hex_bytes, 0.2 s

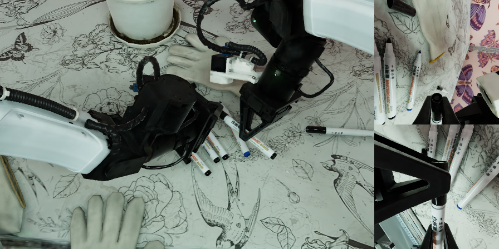R 101 618 350, -37 85 -36, 59 52 62, 12. L 46 620 391, 60 52 61, 36 -86 37, 13. Camera 703, 0 86 51, 100 0 0

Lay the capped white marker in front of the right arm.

7FC7FE800800800800FFF7FF7FD804800800800FFF
